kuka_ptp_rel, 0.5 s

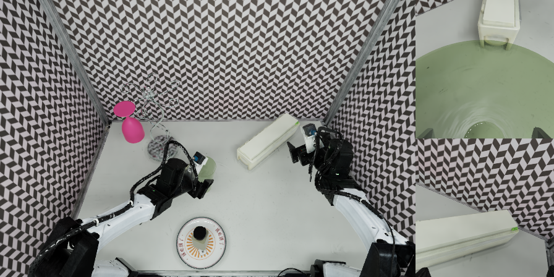R joints -4 72 44 13 -15 -24, 416 -294 249, 95 17 -27, 25 -91 32, 93. L joints -34 79 42 4 8 4, 326 62 155, 61 -58 -54, -68 -73 2, 79. Camera -103 34 888, 64 1 -77, 0 -100 -1

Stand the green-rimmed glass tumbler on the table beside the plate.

R: GRIP(94.4)
L: PTP_REL {A1 -5.56, A2 9.62, A3 7.68, A4 2.01, A5 0.04, A6 0.07}
L: GRIP(73.9)
